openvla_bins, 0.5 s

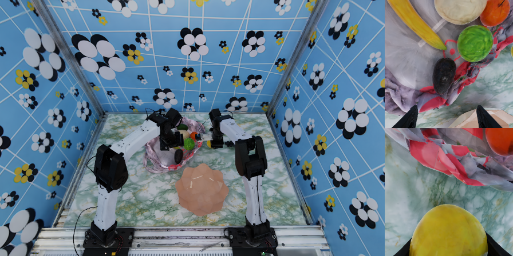R 128 83 1023, -5 46 89, -3 -89 46, 66. L -89 98 907, 20 51 84, 97 -23 -9, 72. Camera 888, 0 -64 -77

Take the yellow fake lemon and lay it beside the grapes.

128 127 128 128 128 128 71 128 128 128 127 129 129 196
